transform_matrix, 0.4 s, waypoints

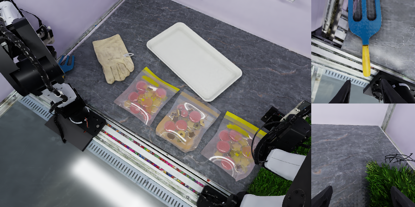R 375 -344 71, 89 -24 -39, -21 -97 10, 92. L 66 475 102, -1 -2 -100, 47 -88 1, 47. Camera -89 -78 712, 37 22 -90, 53 -85 1
right matrix: 0.406 -0.213 0.889 0.375 0.008 -0.972 -0.236 -0.344 0.914 0.103 -0.393 0.071; gripper: 0.092
left matrix: 0.882 0.472 -0.009 0.066 0.471 -0.882 -0.016 0.475 -0.015 0.010 -1.000 0.102; gripper: 0.047

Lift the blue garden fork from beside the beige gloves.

left matrix: 0.856 0.516 -0.007 0.082 0.516 -0.856 -0.018 0.483 -0.016 0.012 -1.000 0.017; gripper: 0.046
